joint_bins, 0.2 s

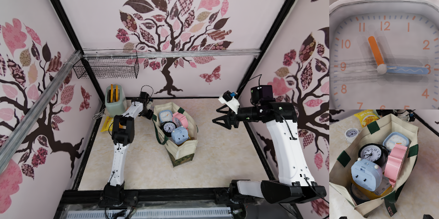R joints -1 76 98 -79 -47 -44, 267 -187 379, 38 73 -57, 86 -51 -7, 70. L joints -11 144 121 -47 -2 16, 554 197 25, 34 -3 -94, -44 -89 -14, 80. Camera -116 60 891, 64 -1 -77, -2 -100 -1

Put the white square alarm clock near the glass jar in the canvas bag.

128 128 128 128 128 128 196 128 128 129 128 128 128 228
